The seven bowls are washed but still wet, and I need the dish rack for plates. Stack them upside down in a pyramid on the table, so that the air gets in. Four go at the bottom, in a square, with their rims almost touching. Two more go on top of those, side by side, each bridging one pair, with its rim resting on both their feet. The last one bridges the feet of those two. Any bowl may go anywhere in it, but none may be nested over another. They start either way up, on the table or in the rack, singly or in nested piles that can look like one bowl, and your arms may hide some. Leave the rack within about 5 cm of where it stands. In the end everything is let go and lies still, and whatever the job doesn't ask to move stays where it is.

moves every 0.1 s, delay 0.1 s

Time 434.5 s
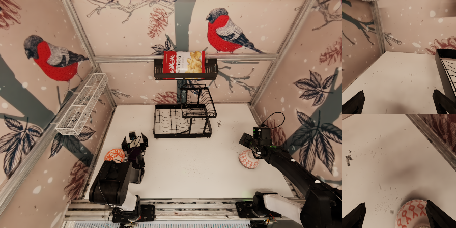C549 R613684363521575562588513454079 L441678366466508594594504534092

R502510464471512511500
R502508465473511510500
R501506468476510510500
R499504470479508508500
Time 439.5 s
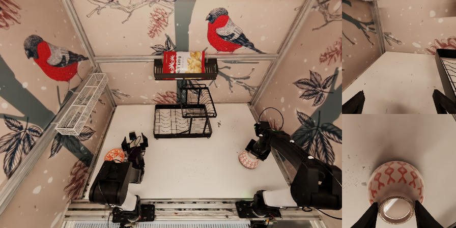C549 R617695348511599512574500433047 L441678366466508594594504534092

R499479498 L499484494484501500460
R499464501 L497482485479501499465
R499452503 L496496476473501499485
R499456503 L496526476469502499492
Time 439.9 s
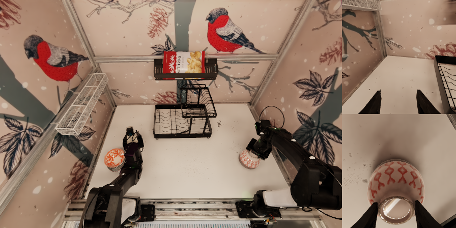C549 R617689349511599512574499433047 L440664364465512593594505534039

R493461508501504500490 L497539472465502499500
R486465513499508500490 L497533469467502499500
R486470516500509500490 L498518472474502498500
R483478523500511500490 L497509470477502498500
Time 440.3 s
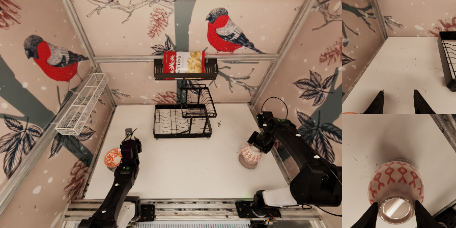C549 R614679354511599512573501431047 L439670356467538586594514530038

R483485525499513499490 L497511469476502498500
R483488525499513499490 L498511470478502499500
R482492529501513499490 L498509468478503499500
R482494530501515498490 L498508466476503499500
